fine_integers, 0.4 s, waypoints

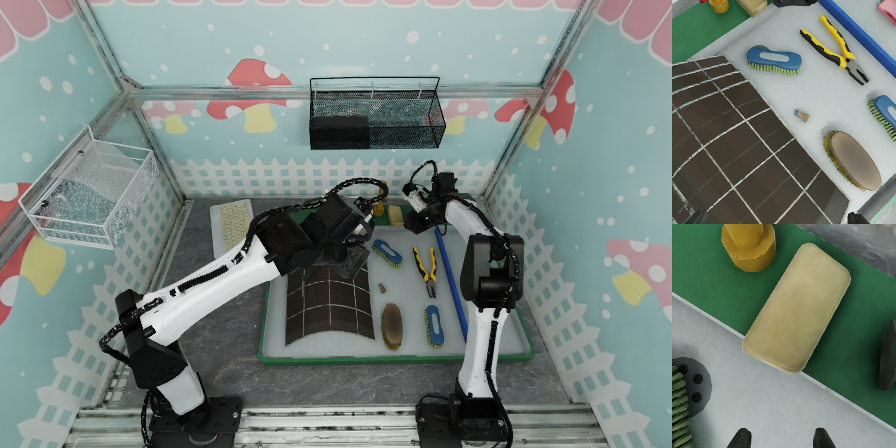R 536 -244 93, 44 32 -84, 55 -83 -3, 32. L 274 -37 299, 50 -40 -77, -63 -78 0, 64. Camera -126 -7 878, 64 0 -77, 2 -100 2
53642,-24407,9342,-27298,-8096,-7840,3187,27445,-3728,29936,26035,-9235,9389,6449

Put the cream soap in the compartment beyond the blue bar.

47450,-21317,11920,-27355,-10039,-6552,3258,27444,-3713,29933,26056,-9243,9373,6444
